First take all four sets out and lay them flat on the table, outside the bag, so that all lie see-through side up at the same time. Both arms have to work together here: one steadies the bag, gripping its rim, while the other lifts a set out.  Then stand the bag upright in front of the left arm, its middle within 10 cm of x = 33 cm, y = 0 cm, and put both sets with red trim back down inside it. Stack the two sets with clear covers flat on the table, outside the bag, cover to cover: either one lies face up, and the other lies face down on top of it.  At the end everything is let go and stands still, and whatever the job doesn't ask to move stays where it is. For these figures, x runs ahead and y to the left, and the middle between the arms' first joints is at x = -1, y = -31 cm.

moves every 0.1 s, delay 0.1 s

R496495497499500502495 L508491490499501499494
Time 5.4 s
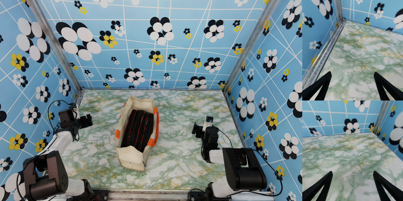C551 R576702373515541590598503483093 L394698379490568573597491521093

R491490495498499504500 L515483481498502497494
R487485492497498505500 L522474472498503496500
R489488495498499505500 L518477478500502497500
R488490495496499505500 L520479477499503496494
R487492494494499506500 L522483474496503495494
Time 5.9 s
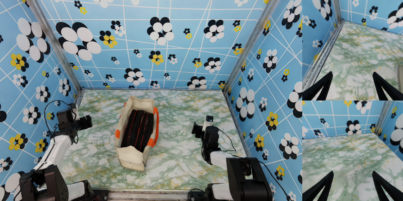C551 R573699370512543590599506484089 L398691372493568573598490519085

R485486492494499507500 L526479470496503494500
R484481491495499508491 L528471468497503494493
R484484490494499508491 L527467469498503493493
R483487488492499508495 L527466469498503493500
R483487488492500509494 L527469468497503493494
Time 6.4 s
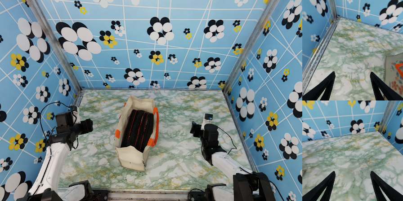C551 R567691368505547588598513487081 L408682361499571570598486516076

R482485487492500509494 L528471467496503493494
R483484486492500509500 L527471466496503493500
R489489489493501507500 L519478475497502495500
R485484486492500508494 L523474469497502494493
R478478483490499511494 L530470463496503493493
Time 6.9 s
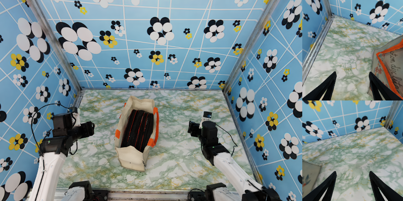C551 R561685364499554584597521488073 L417673350506574567597481512068

R472469480490498513489 L536467461496503492491
R471466479490499514492 L534470463497502493494
R476476478489499512500 L526482469495499494500
R476481476487499512491 L520491475494498495495
R477480475487499512491 L517491480495497495495
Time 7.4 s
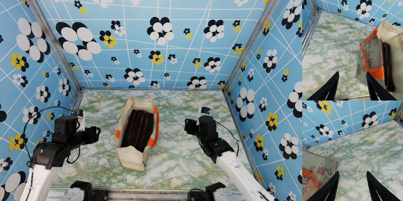C551 R550672359486559579593535490059 L433663338519575564596473502057

R474474475488499513495 L518491483497497495500
R481479480490500510500 L512491489499496496500
R481480480490500510491 L511491491499496496495
R479481480489500510491 L512491492499496496495
R474476478488498511495 L517490491499497496500
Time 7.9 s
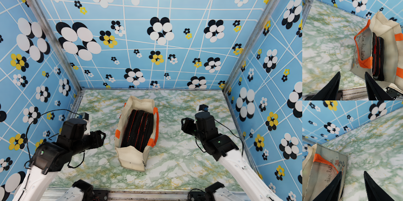C551 R540662352476564572588546489046 L441662332524577559595469502051

R479479483490499510500 L514491494500497497500
R477483484490500507492 L513492494500496496495
R473487484488499505492 L515492494500496496495
R466484484488499505495 L520490492499497495500
R478486488491501503500 L515490495500497496500
